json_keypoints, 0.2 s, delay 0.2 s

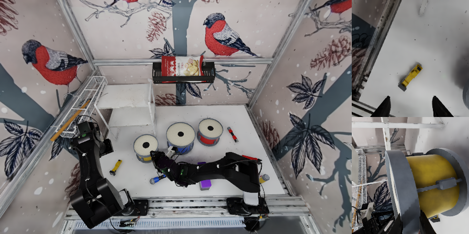R 229 185 157, 71 62 -32, -27 -17 -95, 20. L 236 434 183, 30 14 -94, 43 -90 0, 51. Camera -124 59 879, 65 -1 -76, -1 -100 0
{"right": {"points": [143.8, 110.3, 195.1, 234.9, 188.6, 176.1, 224.0, 181.7, 138.0]}, "left": {"points": [200.6, 417.6, 296.6, 251.3, 402.1, 183.3, 221.1, 466.4, 183.2]}}

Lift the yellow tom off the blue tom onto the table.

{"right": {"points": [141.6, 101.6, 172.6, 232.8, 172.2, 138.0, 227.0, 167.6, 119.4]}, "left": {"points": [200.5, 417.3, 296.8, 251.1, 402.3, 183.4, 221.2, 465.8, 183.4]}}
